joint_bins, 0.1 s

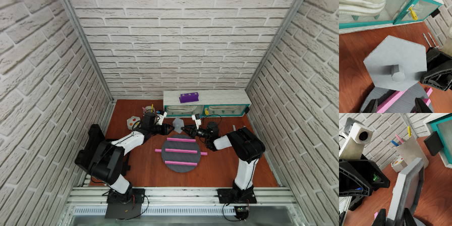R joints 22 112 41 67 -49 33, 364 -24 127, 34 94 -5, 75 -30 -59, 18. L joints -21 91 51 5 33 -19, 360 61 137, 42 -76 -49, -50 -65 58, 45. Camera -117 65 879, 63 0 -78, 0 -100 0

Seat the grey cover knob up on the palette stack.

128 128 128 128 128 128 0 128 128 129 126 128 129 130
